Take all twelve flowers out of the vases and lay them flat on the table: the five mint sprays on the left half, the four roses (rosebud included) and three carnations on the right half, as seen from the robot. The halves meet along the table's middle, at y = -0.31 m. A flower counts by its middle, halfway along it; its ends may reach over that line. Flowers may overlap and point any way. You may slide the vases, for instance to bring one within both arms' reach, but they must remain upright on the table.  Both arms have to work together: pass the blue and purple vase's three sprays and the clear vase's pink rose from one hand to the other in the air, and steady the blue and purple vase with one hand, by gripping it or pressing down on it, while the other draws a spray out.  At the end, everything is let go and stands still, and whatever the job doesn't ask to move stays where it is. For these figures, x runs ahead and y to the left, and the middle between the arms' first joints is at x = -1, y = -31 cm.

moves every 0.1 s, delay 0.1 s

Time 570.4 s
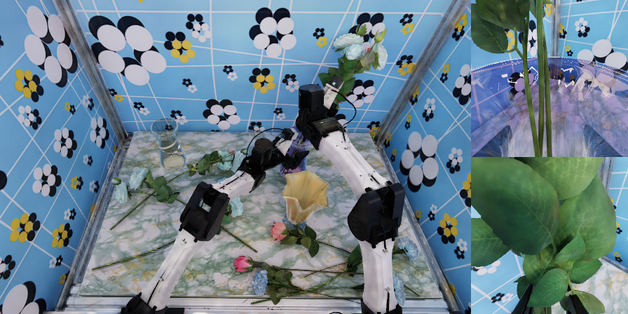C550 R577638429556521580578518441030 L561681417588502548548499412073

R499503501499499500470
R499502501499500500470
R499502501499500500488
R500503500
R500503499
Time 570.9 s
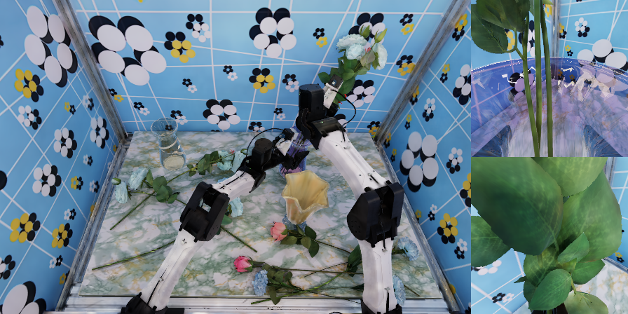C550 R577638430555521581579519441004 L561681417588502548548499412073

R500503499
R500503499
R500503499
R500503499
R500503499
R500503499
R500502499
R500503499
R500502499
R500502499
R500502499
R500502499
R500502500
R501502500
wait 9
R497495500501497498497
R494489499502494496497
R490474498505488493497
R487460497507483490497
R484439494509479488497
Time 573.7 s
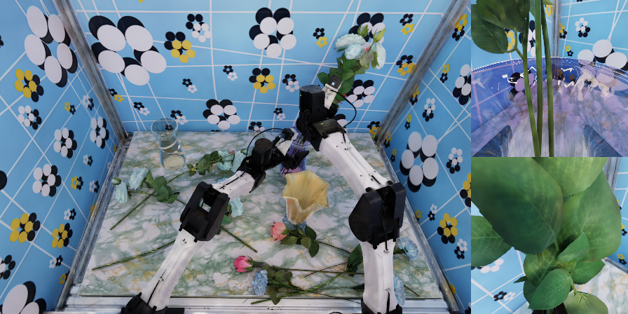C550 R576638430552519583582517445004 L561681417587502549549499413073

R483419491512477488497
R480401488516477488497
R477385483520477489498
R476374478522476491498
R476374473522476492498
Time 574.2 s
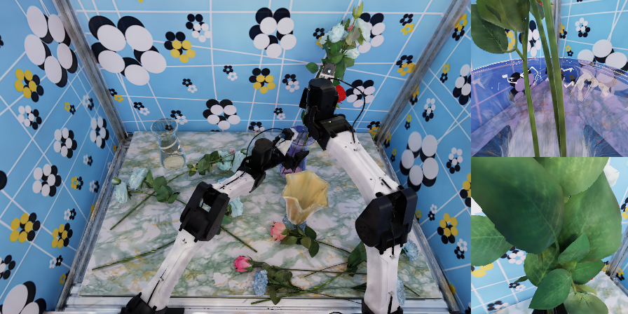C550 R568624431530513594595503469003 L561681417587502549549499413073

R482379465522475494498
R487387461521476496498
R493402459519477498498
R499408456520479499498
R499427461518483500498
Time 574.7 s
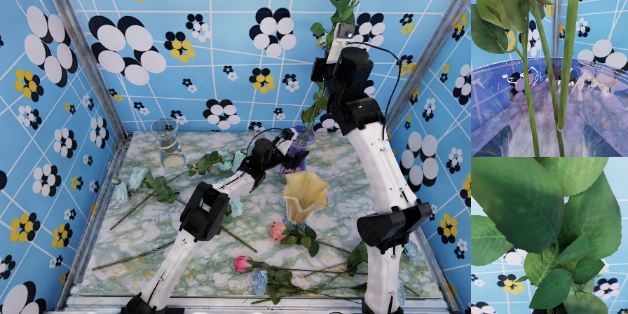C550 R563589422504494600600502496003 L561681417587502549549499413073

R498440464515486500498
R498447469514490501498 L499500500500500500520
R499450471514493502498 L500500500500500500520
R501458478513496502498 L500503499499500501516
R502466482511498502498 L500515500494500504500
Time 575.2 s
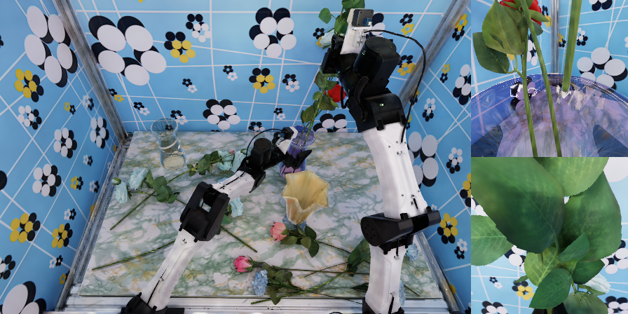C550 R562579416491489599600501509003 L561676417587495548549502413091

R503466482512498502498 L500520500492500505500
R504464482512499502498 L500521500492500506500
R504464483512499502498 L500521500492500506500
R505464483512500502498 L500519500492500505500
R504471487510500502498 L500517500494500504500
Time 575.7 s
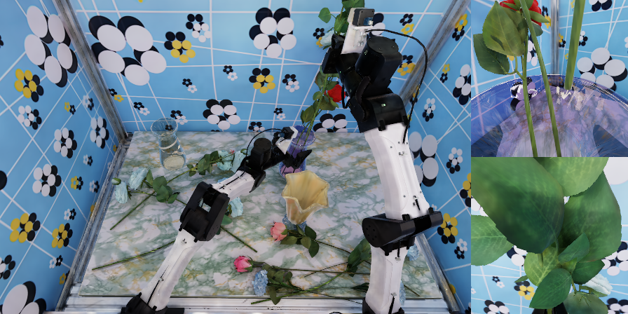C550 R561577415489487599599500511003 L561677417587496548549501413092

R503482492507500502498 L500513500495500503500
R501493498503500501498 L500509500497500502500
R499504504 L500506500
R498510507 L500502500
R498511507497500499498
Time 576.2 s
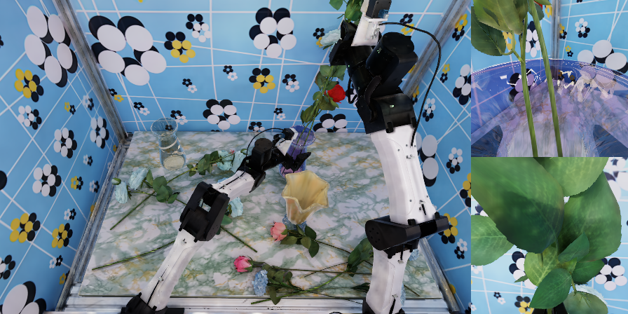C550 R563568410490476597599502511003 L561680417587502549549499413092

R498511507497500499498
R498510507497500499498
R499506504
R499505503
R499505504
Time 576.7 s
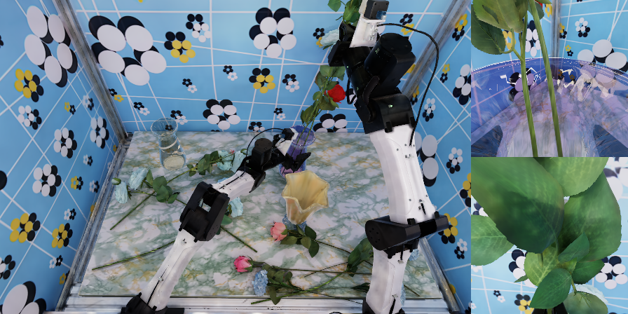C550 R563569411490477597599501511003 L561681417587502549549499413092

R499505504
R499505503
R499505503
R500503502
R500503502
R500502501
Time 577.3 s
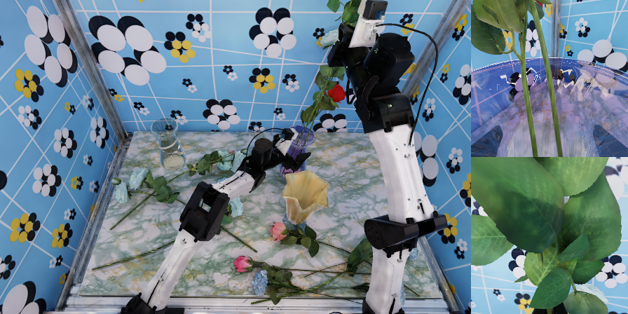C550 R562570412489479597599501511003 L561681417587502549549499413092

R500500500
hold
hold
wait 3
L492502495
L484503490
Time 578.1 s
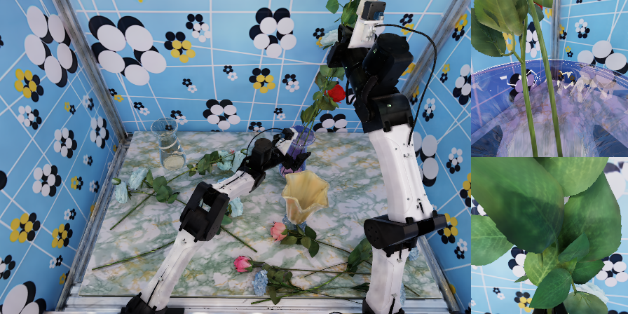C550 R562571412489479597599501511003 L561680417587501549549499413092

R495495492500496503498 L469504482
R490492486499493506498 L459498479
R482490476498487509498 L446494476502500498460
R477486466497482512498 L440488475502501496460
R473487459495478513498 L436479476499504492462
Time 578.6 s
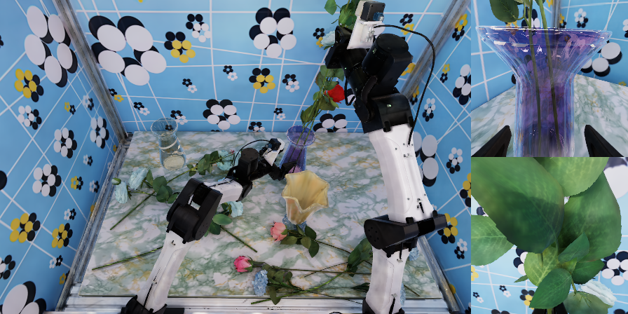C550 R560572412485482597599505516003 L547687408587507549549496413063

R469486455494476514498 L434473478496507489483
R467494457492474513498 L437468483492510486491
R465504462489474512498 L440468484488513485500
R465515467487474510498 L455466481486515485500
R464518469486473509498 L468466475484516486500
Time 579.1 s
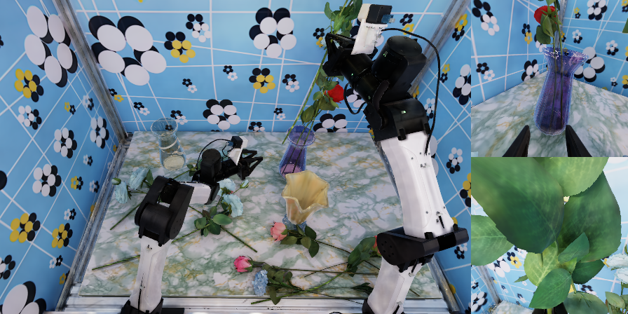C550 R551572401462486591589520540003 L519677403589499545544483412036

R465518467486473509498 L483459465484516487500
R467514464487473509498 L492452458483516488500
R471513461487473508498 L498445452483516488500
R473511458487473508498 L500441450483515488500
R476512457488473507498 L502443448482514488500
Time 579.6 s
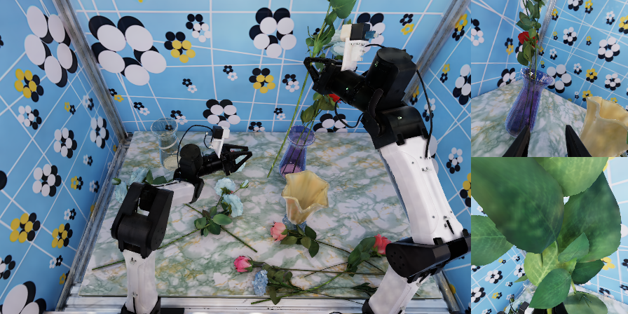C550 R539583394437499577572537559003 L511657390595490531525463411036

R478514458487473506498 L503446449480513489500
R479514458488473506498 L505449448479514489500
R481513458488474506498 L506449449479514490500
R484514459488475506498 L506453453479513491500
R485510459490475506498 L507456456480512491500
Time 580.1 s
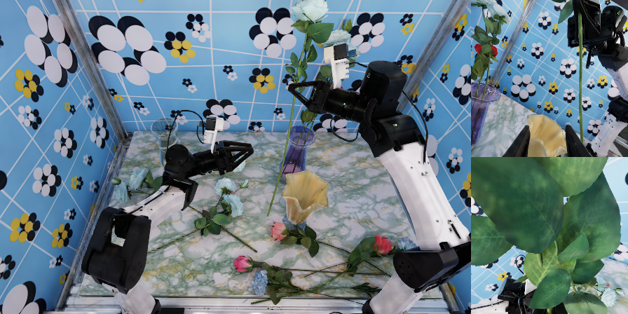C550 R530595382416508553548555569003 L511631369596478518504448415036

R488505461492477506498 L511465465480511493500
R489502464494479505498 L515474474480509495500
R493497469496484504498 L522486491483505497500
R495494473498487504498 L526491503486502499500
R498491478500491503498 L520496510490499500500
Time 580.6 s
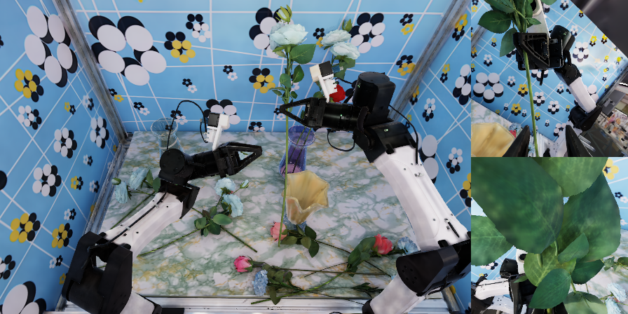C550 R525603374405509530529566569003 L515615353596471507487438423036

R500489482501494503498 L512502514491498500500
R501487486502497502498 L507510516492497501500
R501487488502498502498 L506511516493497502500
R502488489502499502498 L506511514493498502500
R502488489503499502498 L506511514493498502500
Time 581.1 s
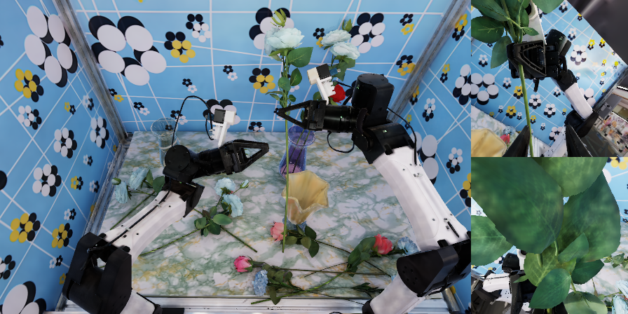C550 R525603372404508525524568569003 L518612353595471508487436425036

R502489490503499501498 L505509511495499501500
R501492494 L503504507497499501500
R500497498 L501500502
L500497499
L500497498
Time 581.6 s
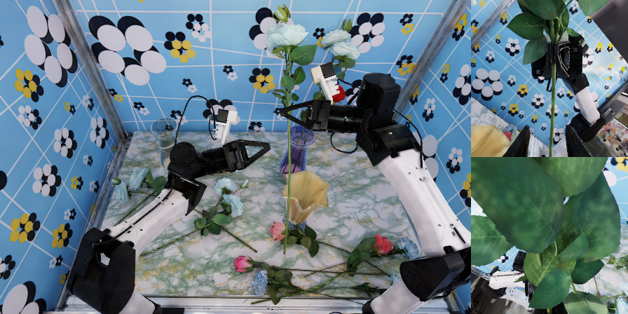C550 R525600368403507524522567571003 L519616357596473512489431429036

L500498498
L499498498
R499501502 L499498498
R499503502 L499498498
R499504503 L499498498
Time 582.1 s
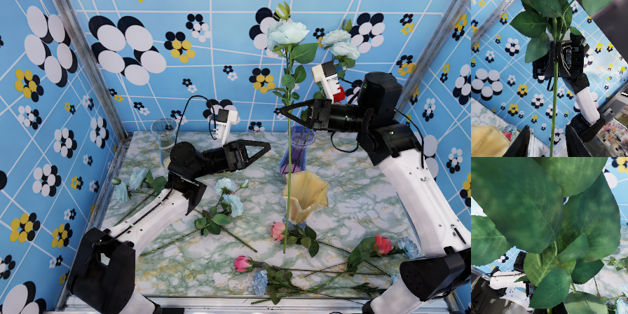C550 R525599368403506524522566572003 L520615357596473511489431429036

R499505503 L499498498
R499504503 L499498498
R499504503 L499498498
R499504503 L499498498
R500503502 L499498498
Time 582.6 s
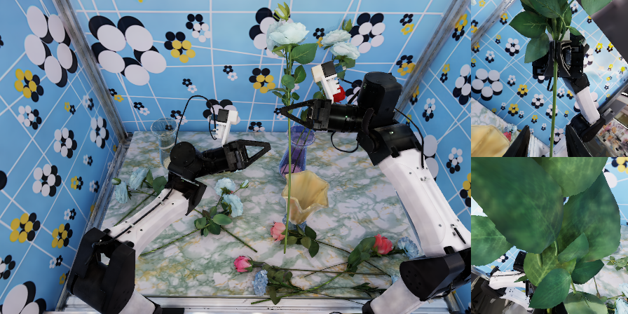C550 R525599368403506524522566572003 L520615357596473511489431429036

R500502502 L499498498
L499499499
L500499499
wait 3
L508498500
L515495500501501499500
L523493502502500499500
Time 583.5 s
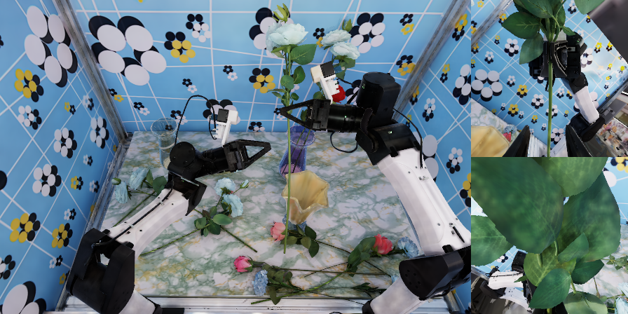C550 R525600369403507524522567571003 L520614356596472510488432427036

L528495507
L530503514498498501500
L530507517495497502500
L525510517495497502500
L522510516495497502500
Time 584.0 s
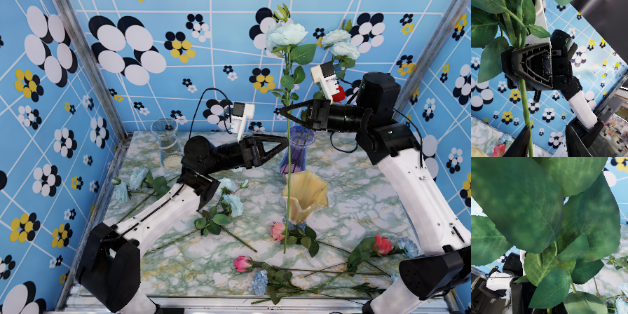C550 R526600369403507525523567571003 L529608354595469507485437424036

R498500498 L519511513495498502500
R496500496 L518511511495499502500
R494500494 L515512509495499502500
R493500493499497501498 L514512508495499502500
R494500493499497501498 L511515509495499503500
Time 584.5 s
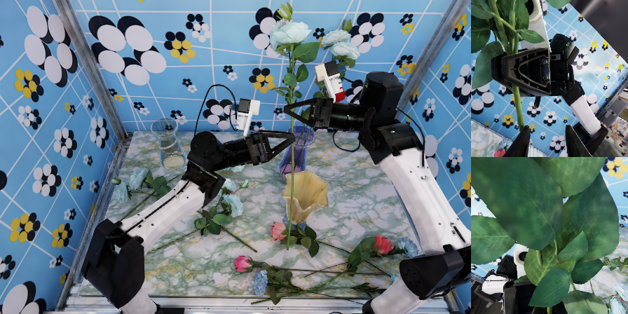C550 R527600371404507527525566571003 L533606355595469507485438423036

R498500496 L508517513494498503500
R500499497 L507518514494498503500
R500498497 L507517514494498503500
R500497496 L507517513494498503500
R500496496 L506516512494498503500
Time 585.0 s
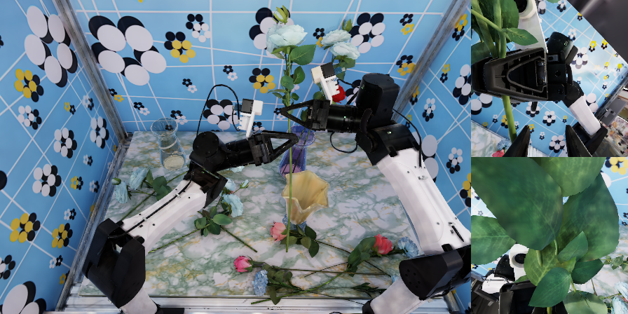C550 R526601370404507526524567570003 L534606355595469507485438423036

R500495495 L505516511494498503500
R499494495 L504514510495498503500
R499494495 L504513509495498503500
R499494495 L503513508495498502500
R499495495 L503513509495498502464
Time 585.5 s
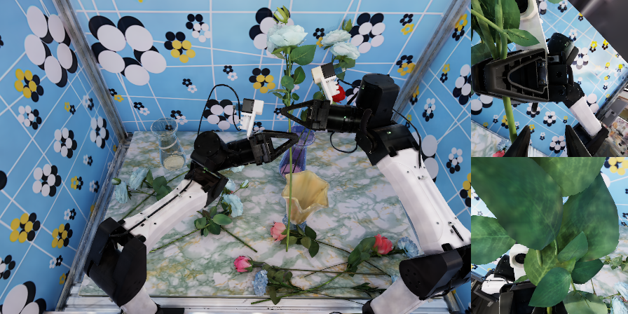C550 R526601371404507527525567570003 L534606355595469507485437423036

R499495495 L503514509495498502464
R501496497 L503511505497500502485
R502496500 L501506501
R502496500 L501507501
R502496499 L501506501
R502496499 L501506501
R502496499 L501506501
R502496499 L501506501
R502496499 L501506501
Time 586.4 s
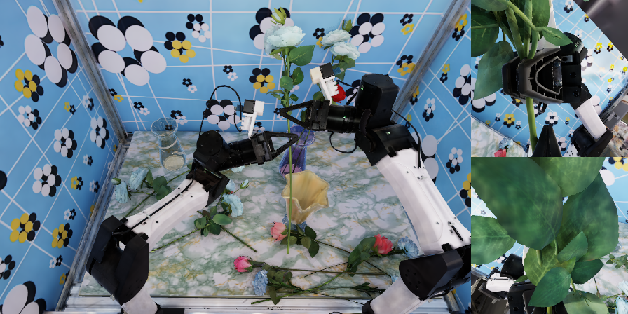C550 R525601370403507524522568570003 L535608357595470510487435425000

R502496499 L501506501
R502496499 L501505500
R502496499 L501505500
R501497499 L501504500
R501497499 L500503500
